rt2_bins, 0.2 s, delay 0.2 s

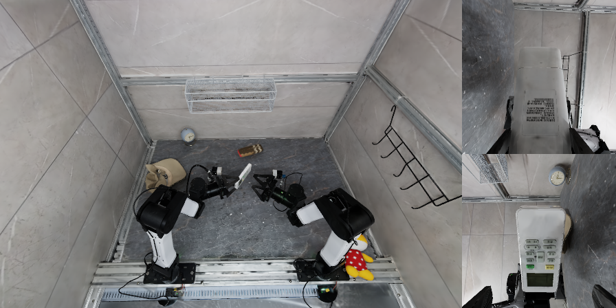R 333 -57 160, 56 83 -1, 0 0 -100, 91. L 333 31 160, 34 -94 -1, 2 0 100, 53. Camera -105 55 907, 63 0 -78, -1 -100 -1

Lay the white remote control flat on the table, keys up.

0 128 128 128 128 128 128 12 128 128 128 128 128 128 150
